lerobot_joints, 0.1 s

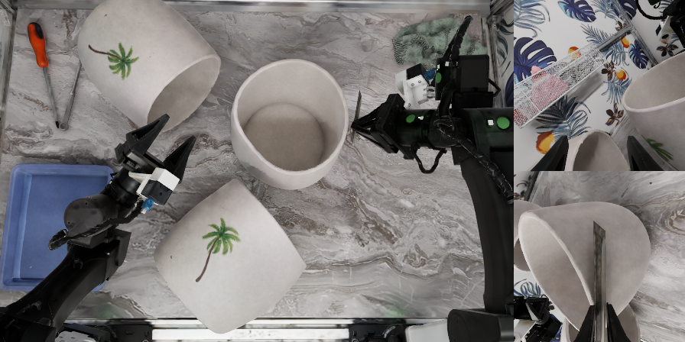R joints 3 105 101 -67 -35 35, 400 -188 212, 23 59 -77, -36 -68 -64, 11. L joints -15 91 30 75 28 32, 378 125 246, 72 -66 21, -43 -66 -62, 55. Camera 199 5 902, 17 -2 -98, 0 -100 2
{"right_j1.pos": 3.2, "right_j2.pos": 104.6, "right_j3.pos": 101.0, "right_j4.pos": -67.4, "right_j5.pos": -35.5, "right_j6.pos": 34.7, "right_grip.pos": 11, "left_j1.pos": -14.8, "left_j2.pos": 90.9, "left_j3.pos": 29.6, "left_j4.pos": 75.3, "left_j5.pos": 27.7, "left_j6.pos": 32.3, "left_grip.pos": 60}

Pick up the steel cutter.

{"right_j1.pos": 7.1, "right_j2.pos": 100.5, "right_j3.pos": 104.7, "right_j4.pos": -67.3, "right_j5.pos": -43.4, "right_j6.pos": 41.1, "right_grip.pos": 0, "left_j1.pos": -16.1, "left_j2.pos": 92.7, "left_j3.pos": 32.9, "left_j4.pos": 77.4, "left_j5.pos": 32.8, "left_j6.pos": 36.1, "left_grip.pos": 59}
